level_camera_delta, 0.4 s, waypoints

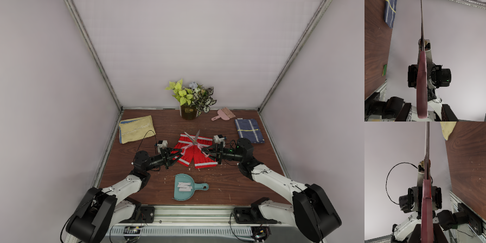R 112 672 351, -96 14 23, 9 98 -20, 9. L -12 676 342, 93 -2 36, -9 -98 17, 29. Camera 895, 0 78 63, 100 0 0

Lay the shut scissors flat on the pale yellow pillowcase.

R500500500500500500491 L516501508499499500499
